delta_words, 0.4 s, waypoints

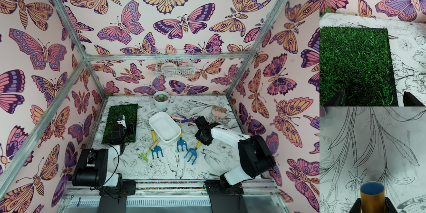R 283 861 402, 11 97 22, 76 6 -65, 24. L -246 803 495, -2 43 90, 100 -8 6, 67. Camera 905, -1 77 63, 100 1 0

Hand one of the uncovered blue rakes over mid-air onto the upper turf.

R left 51 up 49 away 14 tipaway 8 ccw 10 tipleft 23 close 24 L right 82 up 29 near 21 tipnear 10 cw 13 tipright 24 close 1
